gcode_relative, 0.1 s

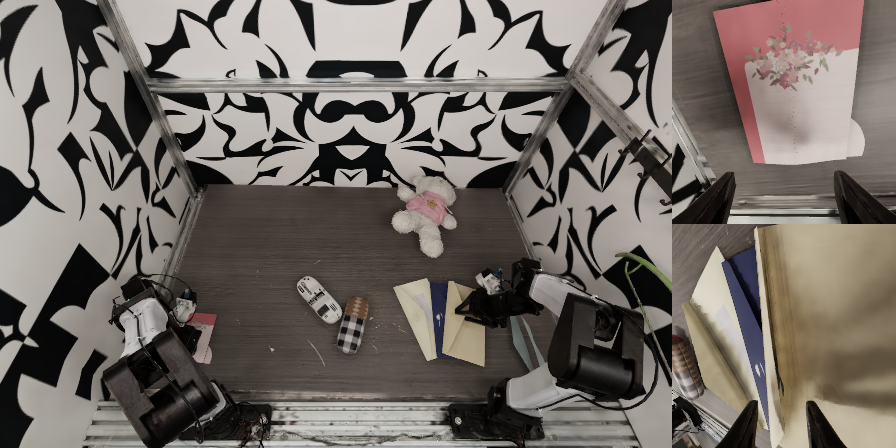R 248 -288 49, 16 53 -83, -25 -79 -56, 31. L 157 450 52, 2 9 -100, -18 -98 -10, 69. Camera -123 66 904, 62 -1 -78, 0 -100 1

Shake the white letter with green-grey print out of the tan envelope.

T1 G91 G1 X0.6 Y3.7 Z2.0 A-0.6 B0.3 C0.0 S32.0
T2 G91 G1 X0.0 Y0.0 Z0.0 A0.0 B0.0 C0.0 S70.3
